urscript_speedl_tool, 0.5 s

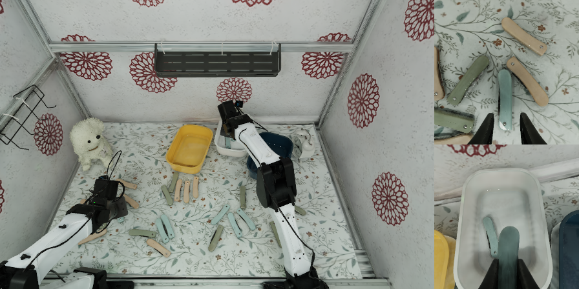R 76 761 715, 13 76 64, 97 3 -23, 23. L -370 825 395, -17 84 51, 95 1 31, 28. Camera 893, 0 77 64, 100 0 0

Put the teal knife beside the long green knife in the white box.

speedl(in_tool([-0.055, -0.009, 0.175, -0.01, -0.01, -0.01]), a=5) # right
rq_move(255) # right
speedl(in_tool([0.000, 0.000, 0.000, 0.00, 0.00, 0.00]), a=5) # left
rq_move(183) # left
